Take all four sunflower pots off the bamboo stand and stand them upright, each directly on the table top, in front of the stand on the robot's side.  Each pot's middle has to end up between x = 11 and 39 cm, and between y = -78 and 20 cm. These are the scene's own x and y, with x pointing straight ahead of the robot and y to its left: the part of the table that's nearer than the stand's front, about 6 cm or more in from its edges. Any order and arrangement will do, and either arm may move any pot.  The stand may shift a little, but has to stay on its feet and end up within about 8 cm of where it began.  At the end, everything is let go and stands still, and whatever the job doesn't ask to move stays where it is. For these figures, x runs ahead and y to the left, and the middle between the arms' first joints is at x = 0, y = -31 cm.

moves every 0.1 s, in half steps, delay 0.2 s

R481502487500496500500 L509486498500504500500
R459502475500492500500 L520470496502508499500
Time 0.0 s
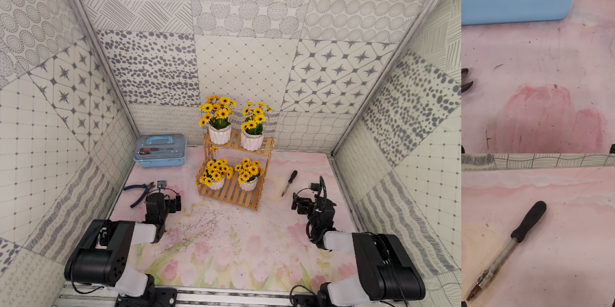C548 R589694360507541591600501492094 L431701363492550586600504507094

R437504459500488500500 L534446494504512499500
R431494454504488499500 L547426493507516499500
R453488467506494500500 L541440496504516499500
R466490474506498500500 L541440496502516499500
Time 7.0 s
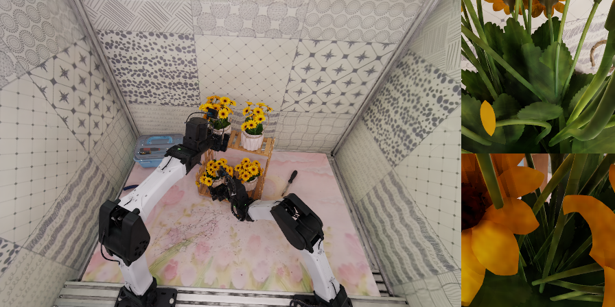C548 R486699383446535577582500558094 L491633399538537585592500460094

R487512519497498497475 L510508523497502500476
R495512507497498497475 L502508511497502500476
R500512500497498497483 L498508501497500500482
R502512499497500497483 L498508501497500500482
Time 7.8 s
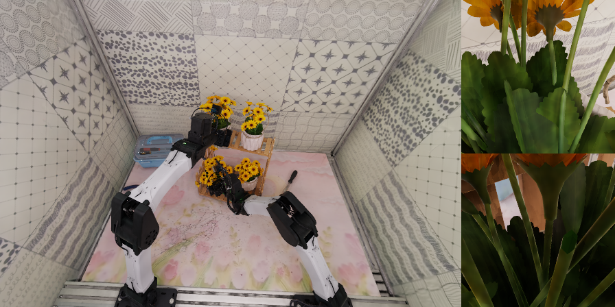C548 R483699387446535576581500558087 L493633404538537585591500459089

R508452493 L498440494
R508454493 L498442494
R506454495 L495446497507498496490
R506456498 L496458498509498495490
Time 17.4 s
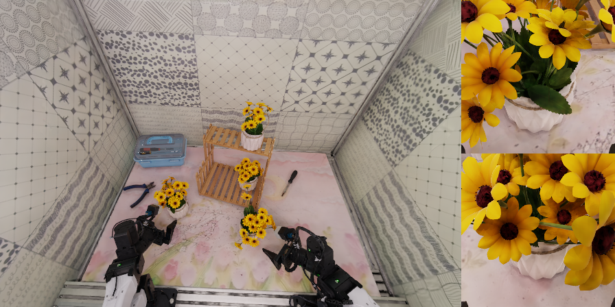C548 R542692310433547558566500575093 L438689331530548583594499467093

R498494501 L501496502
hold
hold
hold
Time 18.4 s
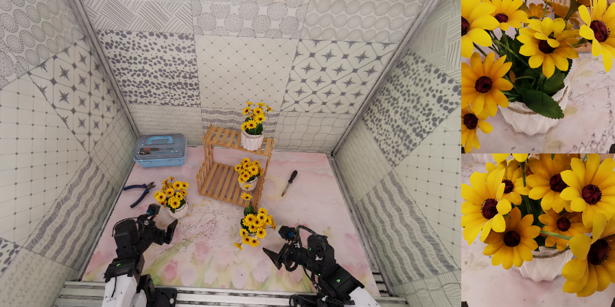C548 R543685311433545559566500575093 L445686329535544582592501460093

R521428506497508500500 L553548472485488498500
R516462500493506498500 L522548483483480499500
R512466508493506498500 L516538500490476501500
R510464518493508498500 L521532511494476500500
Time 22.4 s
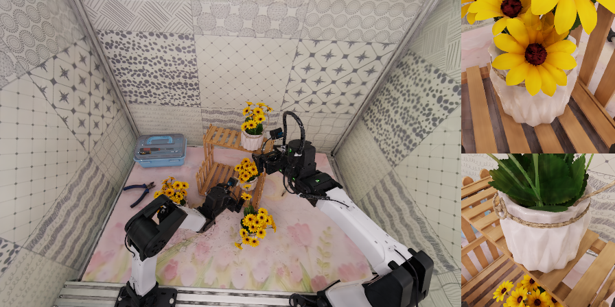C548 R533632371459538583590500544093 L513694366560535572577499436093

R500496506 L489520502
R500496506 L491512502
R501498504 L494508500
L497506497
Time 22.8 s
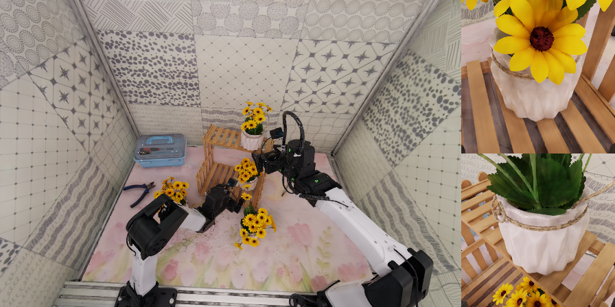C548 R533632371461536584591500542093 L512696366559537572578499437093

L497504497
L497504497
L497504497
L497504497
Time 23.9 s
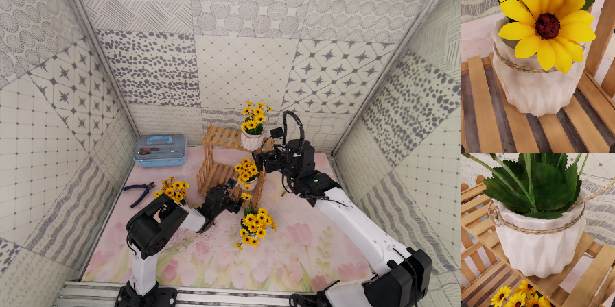C548 R532632373461536585591500542093 L512698367558539571578499437093

R472516578 L562502565
R481506560 L552492553
R483496550 L544492547
R486490544 L538496541
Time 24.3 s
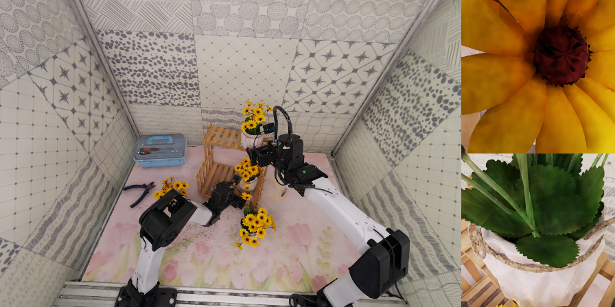C548 R527636383461538584591500542093 L519700376559538572578499437093

R481490548 L541498544
R484500549 L541498544
R484510543 L536498538
R486512539 L535498533
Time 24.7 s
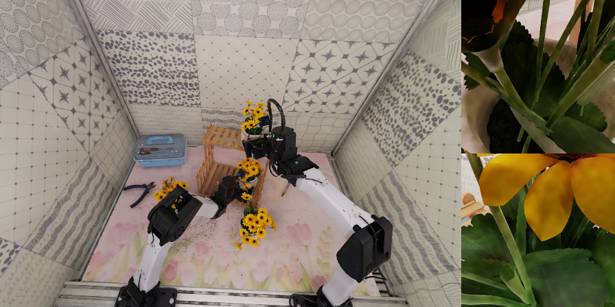C548 R524633391461534585591500542093 L525700383559538572578499437093

R494514524495498497476 L524498521500500500476
R501516510495498497476 L518498511500498500476
R506518500493498495481 L510498505500498500484
R504518499495498497481 L510498505500498500484
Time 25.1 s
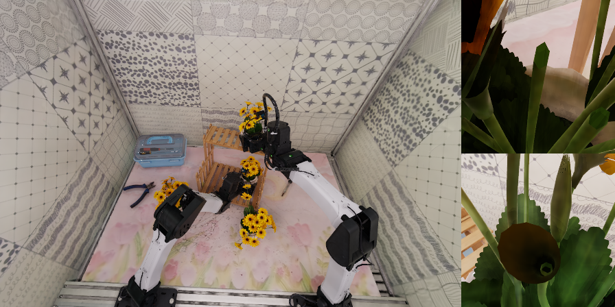C548 R522633395461533586591500542090 L527700386559538571577499437087

R504518499495498497481 L510498505500498500484
R503504497493498495490 L507486505
R502490496495498497490 L504476502
R502470493495498497490 L500458500
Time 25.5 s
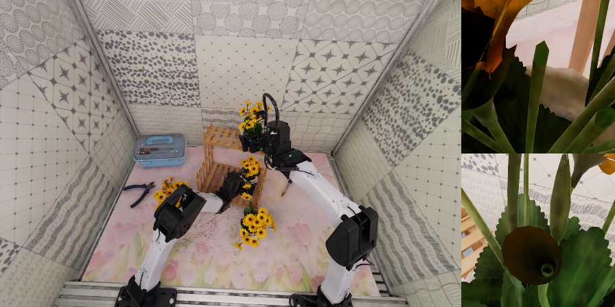C548 R522633395461534585591500542090 L528700386559538571577499437087

R499450490 L497440500
R501450492 L497440500
R500454494 L497444500
R503464497507500502490 L500444503506498495490
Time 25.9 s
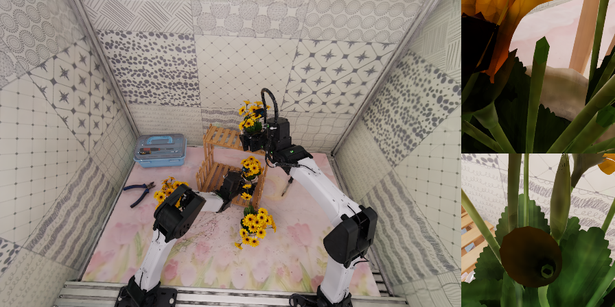C548 R522631395461540583591500542090 L527700386558541570577499437087

R502466499508500503490 L501444504508498493490
R501460502511500504490 L501444504508498493490
R501454504514500507490 L501444504508498493490
R500456503512500505490 L502446506508498493490
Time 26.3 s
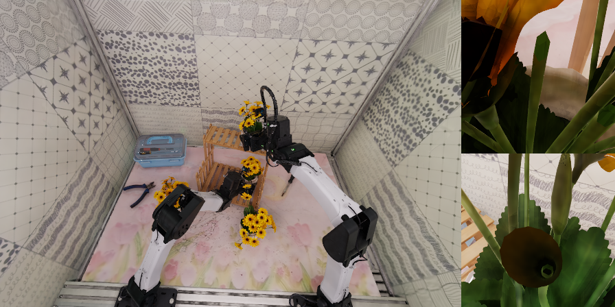C548 R522632394462542582591500542090 L527700385558542570578499437087

R500464503512500505490 L504446507509500492490
R498470501511500504490 L508450509511500491490
R501476502508500503490 L508458509511500491490
R502484499 L507470508509500492490
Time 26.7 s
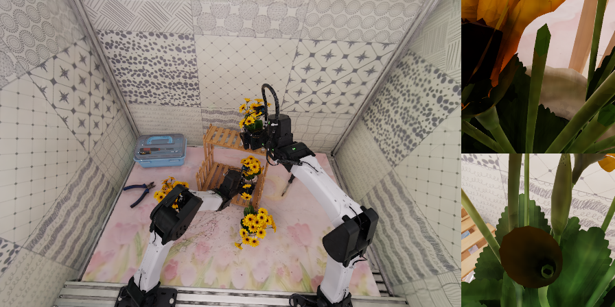C548 R522628395461539583591500542090 L527697385557543570578499437087

R503488497 L507478508508500493490
R502490496 L505484506506500495490
R502494496 L504488505
R502494496 L503492503
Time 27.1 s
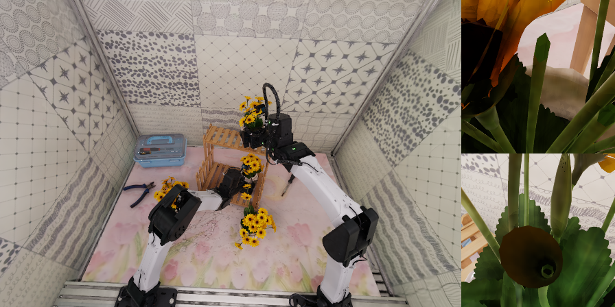C548 R522627395461537584591500542090 L527694386558540571578499437087

R502496496 L501496502
R502496496
R502496496
R502496496
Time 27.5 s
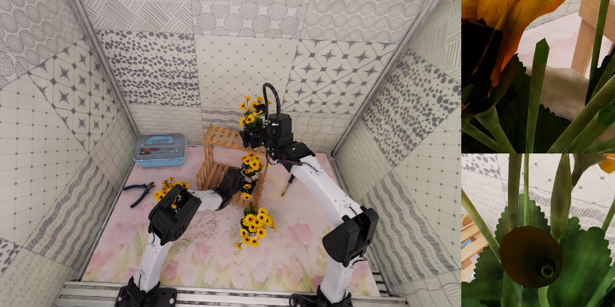C548 R522627395461537584591500542090 L527693386558538572578499437087

R502498496
hold
R500506500
R500508500
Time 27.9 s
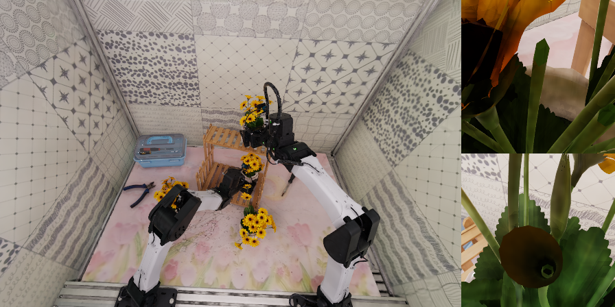C548 R522625394461536585591500542090 L527693386558538572578499437087

R500510500
R500508500
R500506500
hold
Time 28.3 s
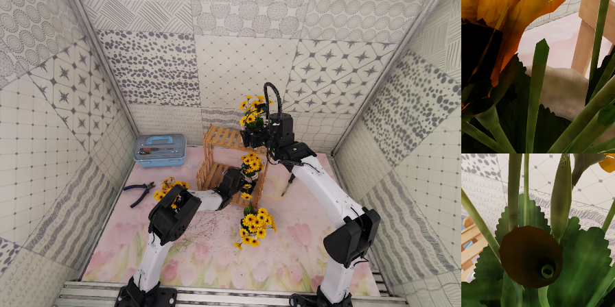C548 R522626394461537584591500542090 L527693386558538572578499437087

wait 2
R504498478 L494502490
R510496454 L487500479
R516488430 L479500467
R515474417 L473498457
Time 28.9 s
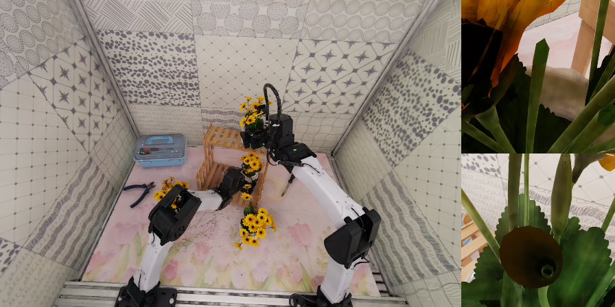C548 R524629390461539583591500542090 L527692385558538572578499437087

R509468428507502502490 L477500459
R510478430505502503490 L476500460
R514492431504504502490 L476502460
R519512425 L470504457
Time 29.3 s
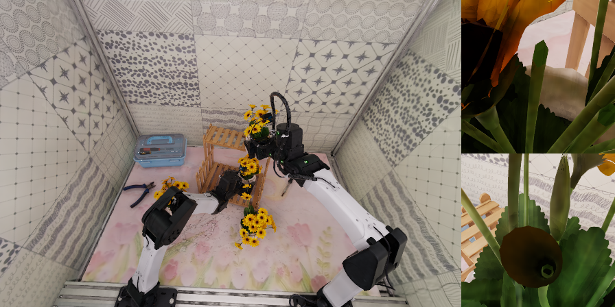C548 R526624377459537584590499544090 L523691380559538572578499437087

R513508448498506501490 L477504467
R520514456500506503490 L472502466
R531526460500508503490 L467502462
R540550449498508501490 L458506455
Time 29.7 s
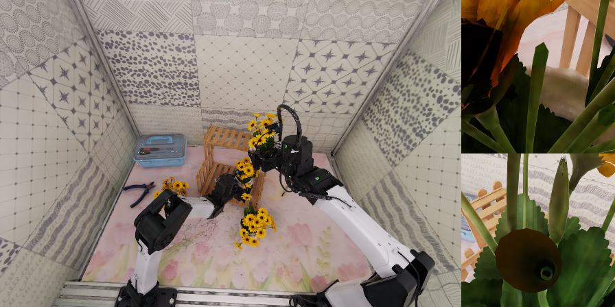C548 R529626366460537584590499544090 L519690375559538572578499437087

R531534465498508501490 L465506467
R533530477503506503490 L465506469
R538536485504506505490 L463506466
R548558476501506504490 L453510459
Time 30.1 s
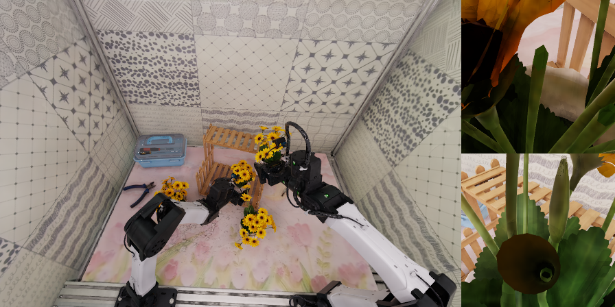C548 R534631358461538584590499543090 L516689370559537572578498437087

R536544487 L462510469
R532538491 L459510472
R529540493 L458514468
R540558488503502503490 L450518458
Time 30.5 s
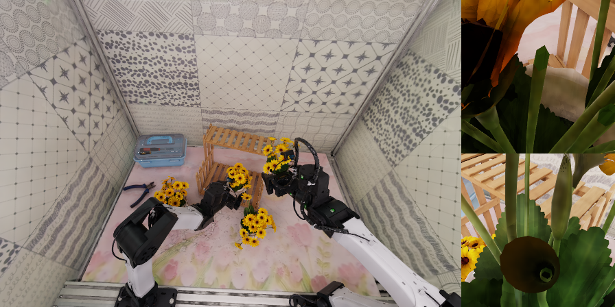C548 R543641353463538585592500540090 L510688365559537572578498438087

R529546493 L461516468
R526546496 L464516468
R526548499506498500490 L463518464
R537564494 L455524455
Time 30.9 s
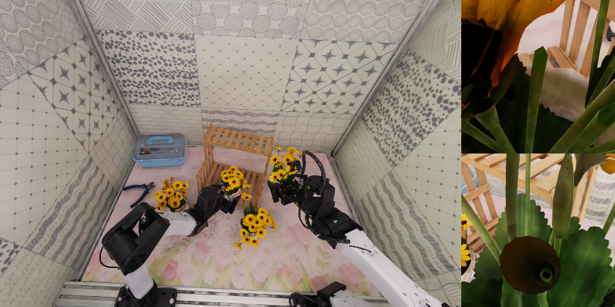C548 R549650350465538585592500538090 L504687360558536573579498438087

R524550497 L464522465
R518548500 L465524467
R517548501505496503490 L466528464
R524564497505498503490 L459536453
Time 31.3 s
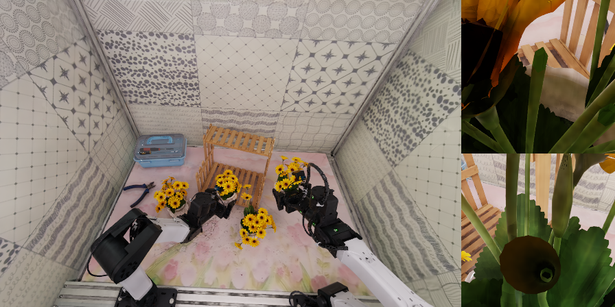C548 R554660348466539585593500537090 L500688356558536573579498438087

R518550500 L468532464498504504490
R513550502 L471534467
R511548506507498502490 L472536468
R517570504507498502490 L469546461
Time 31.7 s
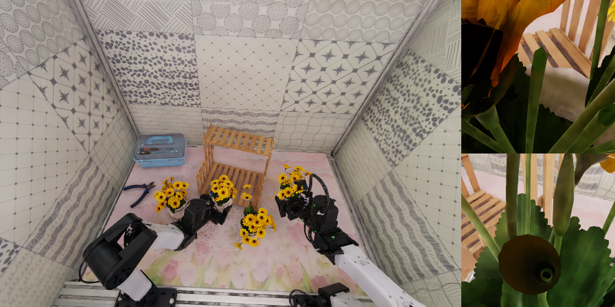C548 R559670346466539586593501537090 L496691350558537572578497438087

R512562505 L475540466
R510564505 L479538473
R505556509507498502490 L482540476
R508572506507498502490 L479550473500502506490
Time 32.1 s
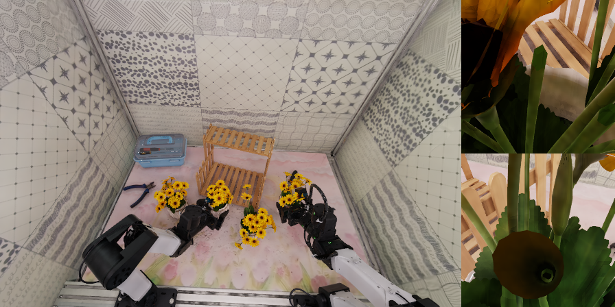C548 R562681345467539586593501536090 L493694346559536572578497438087

R507558505 L482554476497502508490
R505552506507498502490 L480556477497502508490
R502548511511498501490 L482554479497502508490
R501546510510498502490 L482552479495502507490
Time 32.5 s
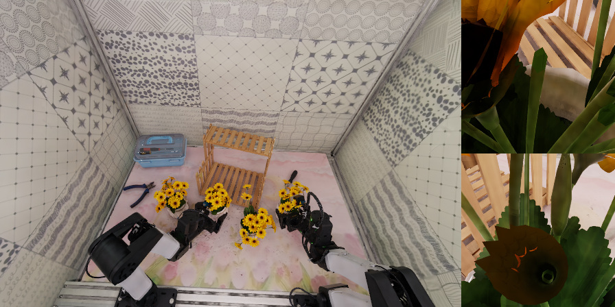C548 R564694345467539586593501535090 L491697344559535573578497438087

R501550504507498502490 L483552480495502507490
R499534508511498501490 L483546483497502505490
R499528511511498501490 L485546483497502505490
R498528507508500501490 L485548483495502507490
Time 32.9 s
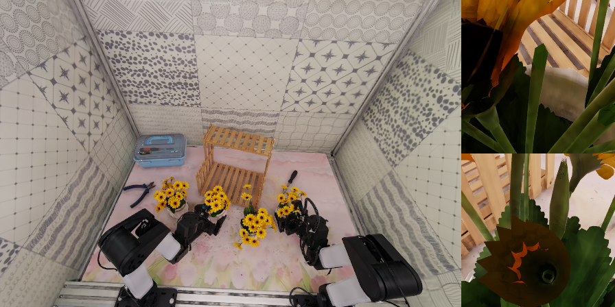C548 R564703345467539586593501536090 L490700343559534573578498438087

R499528498 L487542485495502507490
R500526494 L488536484495502507490
R503526492493500501514 L488532484495502507514
R505526490492500499505 L487532482494502508508
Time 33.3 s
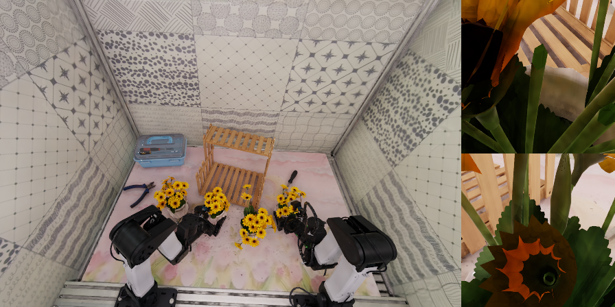C548 R564703347466533588593499536090 L490702344559533573578498438087

R502526490492500499500 L487536482492502509507
R502536487486500499500 L484550479488502513500
R501544486483500499500 L483554478486502515500
R501538486485500498500 L486550481486502512500
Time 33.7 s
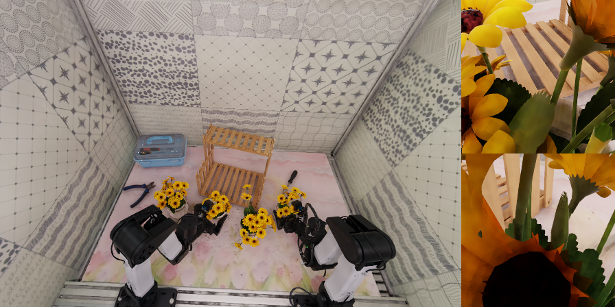C548 R564702348466530589593499536093 L490700344560530574578498438094

R506526473482500497500 L480526475489502509500
R512510463480500496500 L475508469491500508500
R519494452478500493500 L465492457489500509500
R521486445478500493500 L463476455491500508500
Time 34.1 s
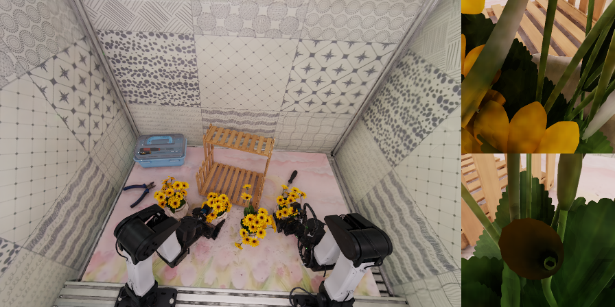C548 R565705344467537587593500536093 L487706340558538572578499437094

R523488424471498491500 L454464445485500510500
R526496405464498492500 L445468431478500517500
R525484401464498492500 L444460427473500518500
R519482401461496495500 L445468426469500522500
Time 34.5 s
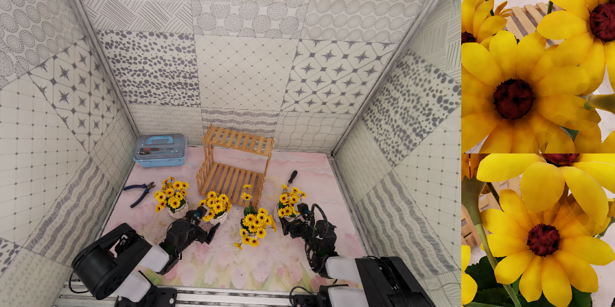C548 R570691336470535589594496534093 L481690333559534574578500438094

R514474410460494497500 L449482430463500525500
R511458416466494501500 L455474436466502525500
R503462425470494502500 L458476443469500522500
R499470432474492504500 L464480449473500518500
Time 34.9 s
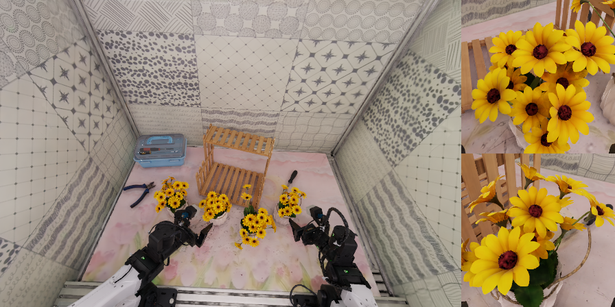C548 R574678327472539588594495533093 L475675325558537573578500438094

R492490451477492504500 L474500461478500514500
R489500467484494503500 L482510473482500510500
R486506478489494502500 L488512484488500508500
R490498485496494501500 L492500491493500504500
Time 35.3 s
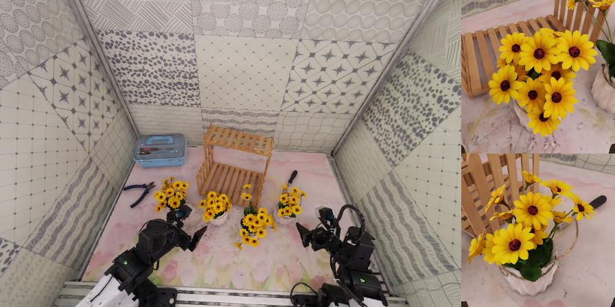C548 R576675321471546584594499533093 L472674321556546569578499437094

R492490491 L496490495
R493486492 L499484498
R495486497 L500484500
R499488498 L500490500
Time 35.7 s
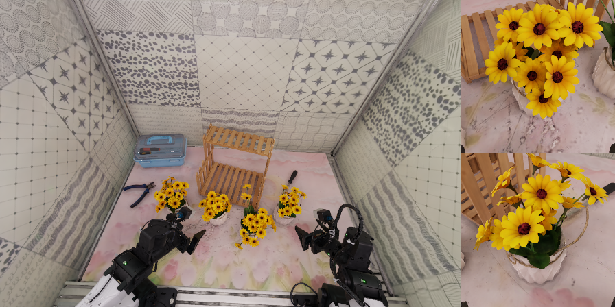C548 R575676320469549582594501535093 L471675320555550567578499437094

R500494500 L499496498
hold
hold
hold
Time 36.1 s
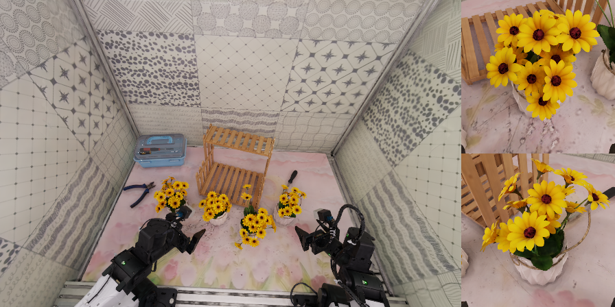C548 R574675319468548582593500536093 L471674319555550567578499437094

hold
hold
hold
hold
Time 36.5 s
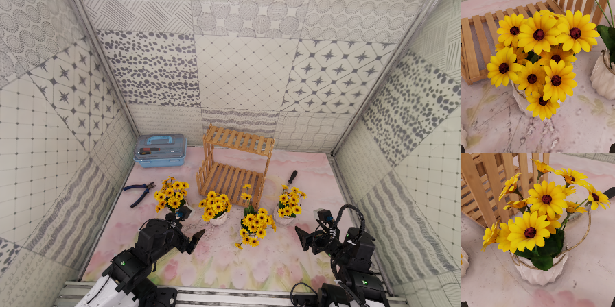C548 R574675319468548582593500536093 L471674320555550567578499437094

hold
hold
hold
hold
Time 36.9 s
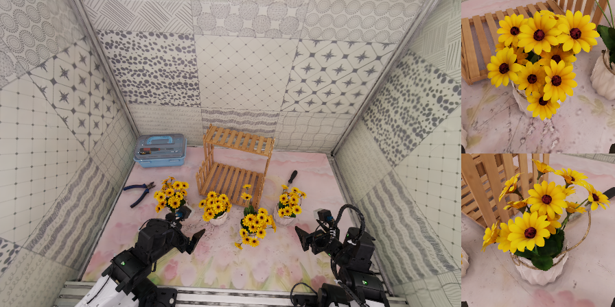C548 R574675319468548582593500536093 L471674320555550567578499437094

hold
hold
hold
hold
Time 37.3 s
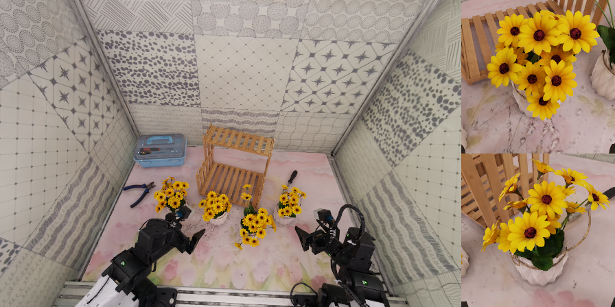C548 R574675319468548582593500536093 L471674320555550567578499437094

done
